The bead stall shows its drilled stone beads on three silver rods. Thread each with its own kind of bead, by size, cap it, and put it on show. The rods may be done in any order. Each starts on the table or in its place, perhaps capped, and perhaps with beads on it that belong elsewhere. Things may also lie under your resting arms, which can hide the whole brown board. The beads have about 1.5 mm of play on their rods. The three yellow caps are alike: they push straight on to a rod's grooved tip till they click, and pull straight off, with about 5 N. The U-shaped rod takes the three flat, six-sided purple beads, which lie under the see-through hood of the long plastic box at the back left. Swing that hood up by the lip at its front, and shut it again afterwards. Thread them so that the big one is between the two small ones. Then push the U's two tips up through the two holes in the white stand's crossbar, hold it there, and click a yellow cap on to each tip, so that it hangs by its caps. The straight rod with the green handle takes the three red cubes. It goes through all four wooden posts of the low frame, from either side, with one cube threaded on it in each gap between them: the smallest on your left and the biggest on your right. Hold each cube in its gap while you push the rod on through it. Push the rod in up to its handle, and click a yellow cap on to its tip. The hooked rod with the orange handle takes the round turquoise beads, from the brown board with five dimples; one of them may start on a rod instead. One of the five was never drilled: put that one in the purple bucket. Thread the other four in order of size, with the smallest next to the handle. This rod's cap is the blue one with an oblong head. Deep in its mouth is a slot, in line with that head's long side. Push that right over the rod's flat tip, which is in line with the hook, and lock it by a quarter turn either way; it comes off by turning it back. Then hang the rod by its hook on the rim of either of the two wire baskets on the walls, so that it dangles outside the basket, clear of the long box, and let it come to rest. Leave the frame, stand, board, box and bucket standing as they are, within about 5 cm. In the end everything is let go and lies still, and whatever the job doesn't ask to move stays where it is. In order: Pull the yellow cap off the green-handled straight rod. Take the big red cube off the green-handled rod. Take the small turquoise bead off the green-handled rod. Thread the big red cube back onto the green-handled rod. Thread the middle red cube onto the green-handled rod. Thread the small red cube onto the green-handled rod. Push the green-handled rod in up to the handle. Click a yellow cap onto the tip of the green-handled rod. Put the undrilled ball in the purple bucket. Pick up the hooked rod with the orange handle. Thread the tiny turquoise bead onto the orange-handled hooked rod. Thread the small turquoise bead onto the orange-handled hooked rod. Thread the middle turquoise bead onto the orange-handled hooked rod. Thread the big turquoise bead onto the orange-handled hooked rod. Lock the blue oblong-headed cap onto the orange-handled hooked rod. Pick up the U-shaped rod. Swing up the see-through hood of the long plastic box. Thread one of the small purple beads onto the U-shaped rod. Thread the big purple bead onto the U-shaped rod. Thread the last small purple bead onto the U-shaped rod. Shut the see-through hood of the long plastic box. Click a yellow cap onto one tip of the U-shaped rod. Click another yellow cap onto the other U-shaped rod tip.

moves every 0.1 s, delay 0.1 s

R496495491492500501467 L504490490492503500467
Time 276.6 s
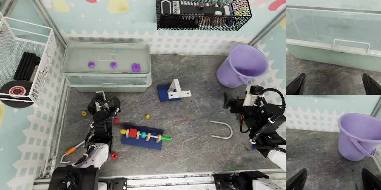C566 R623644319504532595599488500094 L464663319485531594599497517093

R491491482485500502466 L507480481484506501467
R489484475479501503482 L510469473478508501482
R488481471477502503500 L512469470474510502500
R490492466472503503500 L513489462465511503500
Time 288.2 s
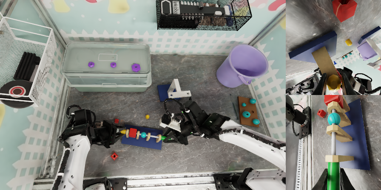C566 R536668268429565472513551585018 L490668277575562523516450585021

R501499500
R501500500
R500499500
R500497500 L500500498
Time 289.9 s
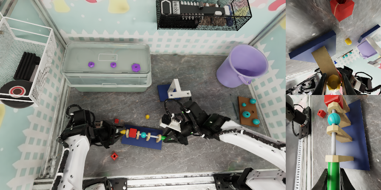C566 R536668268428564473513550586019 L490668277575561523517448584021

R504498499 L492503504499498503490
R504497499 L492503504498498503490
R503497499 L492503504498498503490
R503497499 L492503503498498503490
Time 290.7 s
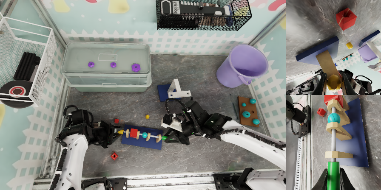C566 R538668268429565473513550586019 L487670277573565523516451586021

R498498499 L502497502
R498498499 L503498500
R498498499 L503498500
R498498499 L502498500
R499498499 L502498500
R499498500 L502498500
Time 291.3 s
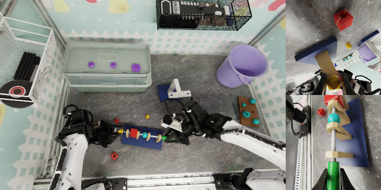C566 R538668268429565473513550586019 L487669278572565524517450585021

L502499500
hold
hold
hold
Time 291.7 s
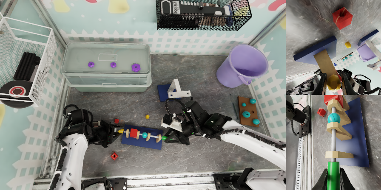C566 R538668268429565472513551585019 L487669278573564524516450585021

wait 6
L495500500
L490499500500500499490
L486499500499501498490
L484498500
L489497499
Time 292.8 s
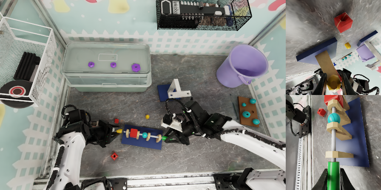C566 R538668268429565472513551585019 L486669278574563524515451586021

L496497497
L490497495503505501490
L480498495505506504490
L478498493510510509490
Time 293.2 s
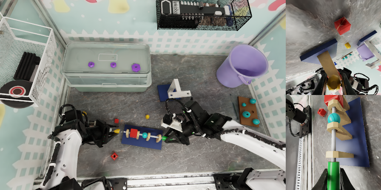C566 R538668268429565472513551585019 L483669278574563523516450585021

L483500490514514513490
L492501489516518516490
L495500493518518517490
L498501497518518518490
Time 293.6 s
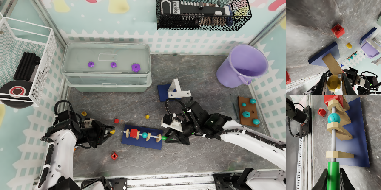C566 R538668268429565472513551585019 L477668278570567525530440575021

L501503501518518519490
L504505506519518519490
L504505511520517519490
L505505517520516519490
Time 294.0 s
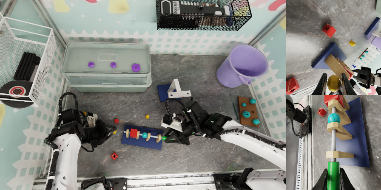C566 R538668268429565472513551585019 L480667278564572525551435557021

L505505521521515520490
L507505524522514520490
L507504527522513520490
L507503530523513520490
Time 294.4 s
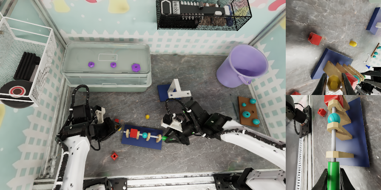C566 R538668268429565472513551585019 L485668283558577527568436535021

L508503534524513519490
L508503536525513519490
L509503537525513519490
L509504538524513520490
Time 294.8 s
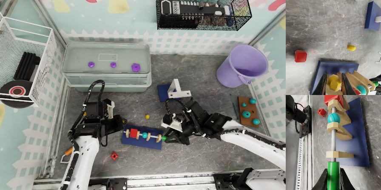C566 R538668268429565472513551585019 L490669289552579532580442515021

L509506539524513520490
L509506540525512520490
L508504542526512519490
L507502542527513519490
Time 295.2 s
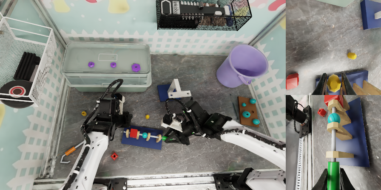C566 R538668268429565472513551585019 L496671298545580540589456489021

L507503541527513519490
L506502541527513519490
L506502540527513519490
L504503539527513518490
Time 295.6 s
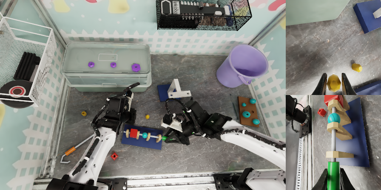C566 R538668268429565472513551585018 L501674306540578548591473468021

L502502537526512517490
L500500531522509514490
L498501524517505510490
L497501518513502506490
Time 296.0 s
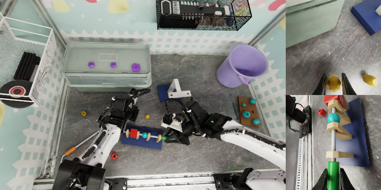C566 R538668268429565472513551585018 L502677313536575556588491454021

L496504514510501504490
L496506511508500504490
L496505511507499503490
L496504511507499503490
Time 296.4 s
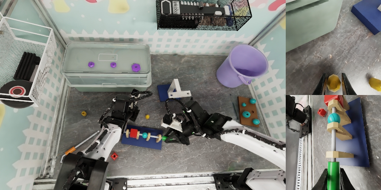C566 R538668268429565472513551585018 L503680314536573558587495452021

L496505511507499502490
L496503510506499502490
L496500510506499502490
L497497510506499502490
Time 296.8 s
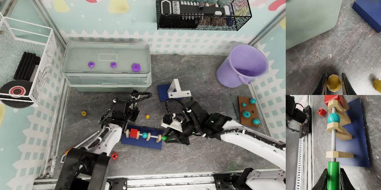C566 R538668268429565472513551585018 L503682314536573558587495451021

L497496510506499502490
L497497509506499502490
L497497509506499502490
L497497507505499502490
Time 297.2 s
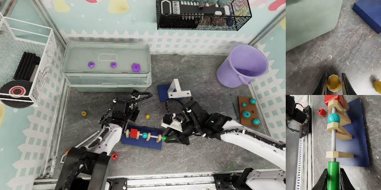C566 R538668268429565472513551585018 L503682315536572559587496451021

L497498505503499502490
L498499503
hold
hold
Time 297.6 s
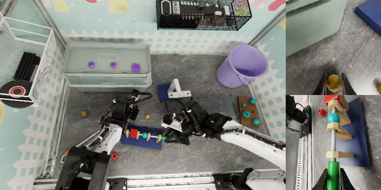C566 R538668268429565472513551585018 L502681317535571562588500452021

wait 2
L500504499
L500508499
L500511499
L500512499
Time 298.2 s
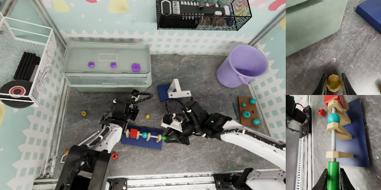C566 R538668268429565472513551585018 L502683317534571562588500452021

L500506501
L501501502
hold
hold
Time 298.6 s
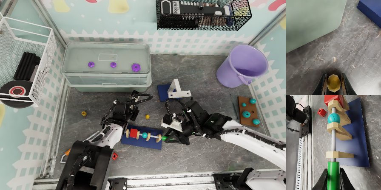C566 R538668268429565472513551585018 L502685317534571562588500452021

L500501499500500500523
L500501499500500500523
L500501499500500500520
hold
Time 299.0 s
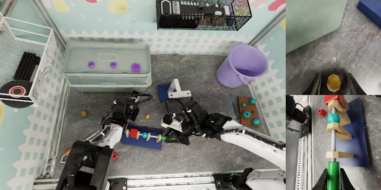C566 R538668268429565472513551585018 L502685317534571562588500452042

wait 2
L497486496
L495471493
L494462490499505501500
L494457491499510503500
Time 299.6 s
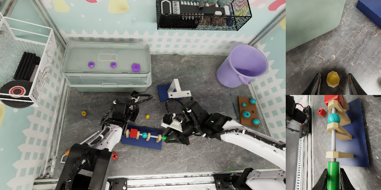C566 R538668268429565472513551585018 L501682315534571561587500452043

L495463488497516505500
L497470482494522507500
L498473471493526508500
L498472465492528509500
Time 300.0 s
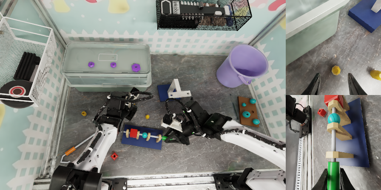C566 R538668268429565472513551585018 L499673314537573558582504443043

L498471459492528509500
L498469456493529508500
L497470452492529508510
L496471450492529508510
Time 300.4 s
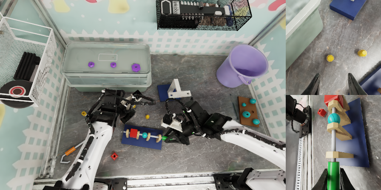C566 R538668268429565472513551585018 L498664306542581542562509422045

L497472448491529507505
L497473447491529507500
L498475447491529507500
L498476447491528507500
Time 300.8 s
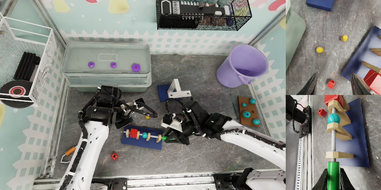C566 R538668268429565472513551585018 L497658295542587526538509408052

L499479449491528507500
L499482452492528507500
L500485462493521505500
L499490466493520506500
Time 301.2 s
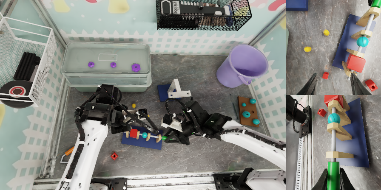C566 R538668268429565472513551585018 L497654285540591511513506401052

L499493469492521507500
L499494474493517505500
L500499479493513504500
L500502482494508503500
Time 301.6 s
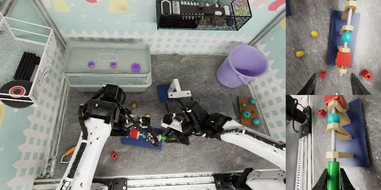C566 R538668268429565472513551585018 L497654280535594501495503400052

L502503485495507502500
L502504485494506502500
L502506486494505502500
L502508486494505502500
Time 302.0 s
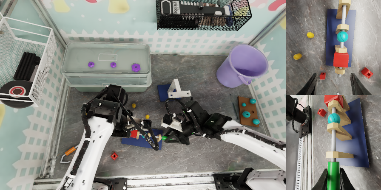C566 R538668268429565472513551585018 L498655279533594499489503401052

L501506486494504501500
L500503488495503501500
L500500489496502500500
L500499489496501500500
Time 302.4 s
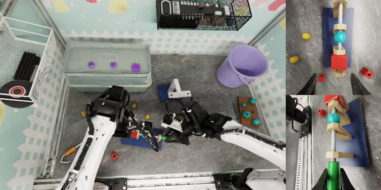C566 R538668268429565472513551585018 L499657278531595496485501401052

L500499489495501500500
L500499489495500500500
L499499489495500500500
L499499490496500500500
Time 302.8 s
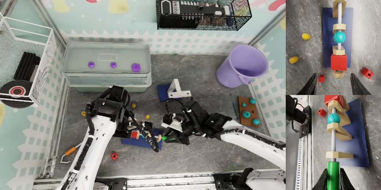C566 R538668268429565472513550585018 L499657278531595495484500401052

L500499492497500500500
L500499495
L501499497
L501499499
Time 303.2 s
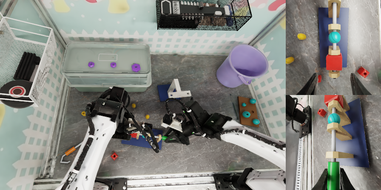C566 R538668268429565472513550585018 L498657276531595492484497401052

hold
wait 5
L503507500499499499500
L504514500498499500500
L505518501497499500500
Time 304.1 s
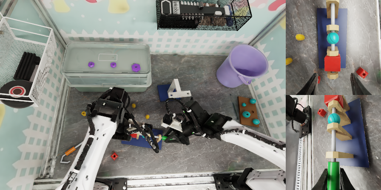C566 R538668268429565472513550585018 L499658275531595490484495401052

L506517504
L506516506499498500500
L505515506
L505513506499498500500
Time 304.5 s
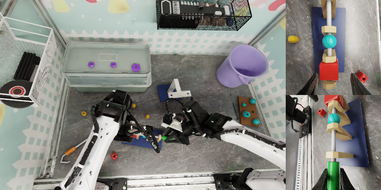C566 R538668268429565472513550585018 L500662273531594488483493402052

L504513506
L504513506
L504513505
L503510505
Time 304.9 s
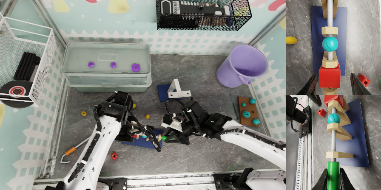C566 R538668268429565472513550585018 L501665273531594487484492402052

L502507505
L501505506
L501505505
L501504505
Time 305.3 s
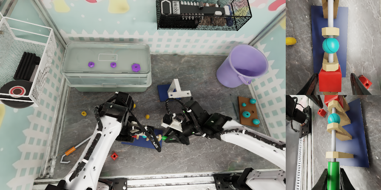C566 R538668268429565472513550585018 L501666274531594488484492402052

L501504504
L501504504
L501502503
L500501502
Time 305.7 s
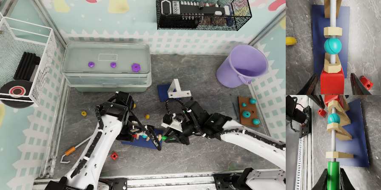C566 R538668268429565472513550585018 L502667274531594487485492401052

hold
hold
hold
L500500500499500500460
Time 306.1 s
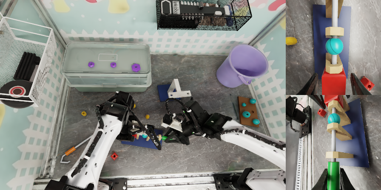C566 R538668268429565472513550585018 L502668275531594488485492401052

L500500500499500500460
L500499500499500500467
L500499500500500500469
L500499500500500500469
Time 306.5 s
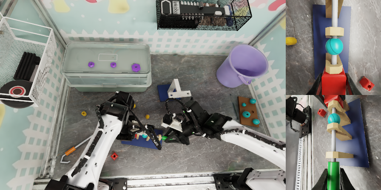C566 R538668268429565472513550585018 L502668275531594488485492401032

L500499500500500500469
R506500498
R513500497
R519501496
R525501494
R528501493
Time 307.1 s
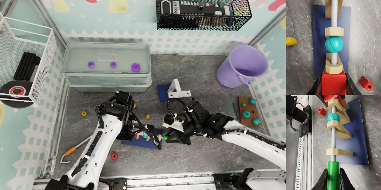C566 R540668268429565473512550586019 L502668275532594487485492401032

R528501493
R527501493
R524501492
R522502492
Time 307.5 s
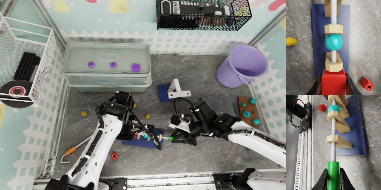C566 R546668267428564473512549586019 L502668275532594487485492401032

R517501492
R515501492497501499490
R515502492497501499490
R517502491497501498490
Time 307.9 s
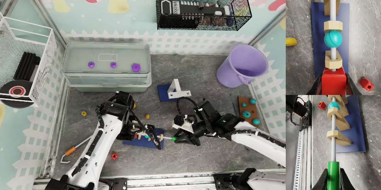C566 R549668267428565474511548587018 L502668275532594487485492401032

R518502491497501498490
R518502491496501498490
R515501492496501498490
R513501492496501498490 L498500500
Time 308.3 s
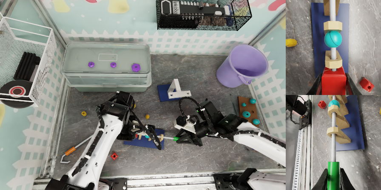C566 R551667267428565475511547588018 L502667274532594487485492402032

R511502492495501498490 L498500500
R510502492496501498490 L498500500
R510502492496501498490 L498500500
R510502492496502498490 L498500500
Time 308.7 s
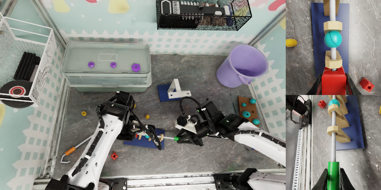C566 R552667267428565475511547588018 L503667274532594487485492402032

R509502492496501498490 L498500500
R508502493495501498490 L498500500
R507502493495501498490
R507502493495501498490
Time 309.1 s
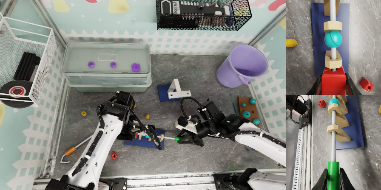C566 R553667267428565475511547588018 L503667274532594487485492402032

R505503495497501500490 L500500500
R503504496499501501490 L502500500
R503505498500501502490
R503505499501500502490
R504505499
R506505499
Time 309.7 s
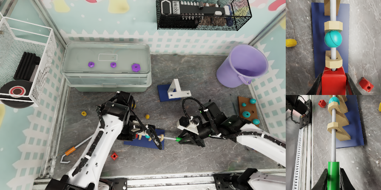C566 R554668266427564475511547588019 L503667274532594487485491401032

R506505499
R508504498 L503500500
R508504498 L504500500
R508504498 L505500500
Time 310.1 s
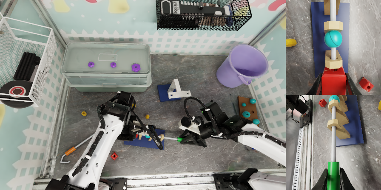C566 R556668266427563475511547588018 L503667274531594487485491402032

R505505499 L504500500
R503505499 L504499500
R502505499 L504499500
R501505499 L504499500
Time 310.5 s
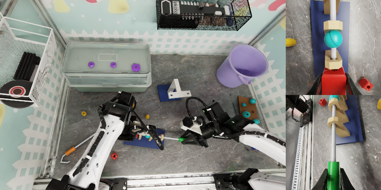C566 R557668266426563475510546588018 L503668274530595487485491401032

R501505499 L504499500
R501505499 L504499501
R501505499 L503499501
R501504499 L503499501
R500504499 L503499501
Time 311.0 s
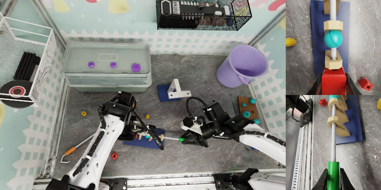C566 R557668266426563475510546588018 L503668274530595487486491401032

R500503499 L503499501
R500503499 L503499501
R500503499 L503499501
R500503499 L503499501
R500503499 L503499500
